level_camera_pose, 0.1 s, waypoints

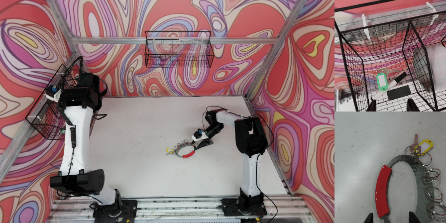R 160 826 421, -67 63 -39, -49 1 87, 35. L -401 494 393, -81 56 19, 24 1 97, 32. Camera 880, 0 77 63, 100 0 0
R540707355433563461451501587035 L400623348419556519524501597032

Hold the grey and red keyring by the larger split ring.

R537711352433563461450501587036 L406622348422555530537502593032
